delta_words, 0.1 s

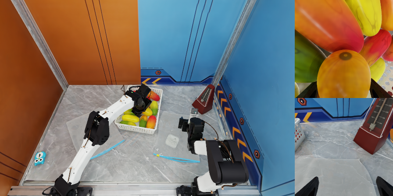R 264 799 518, 14 42 89, 99 -2 -14, 94. L -16 837 620, 20 91 36, 61 -40 68, 82. Camera 890, 1 76 65, 100 -1 0

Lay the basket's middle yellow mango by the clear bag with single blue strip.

L up 3 tipaway 0 close 5
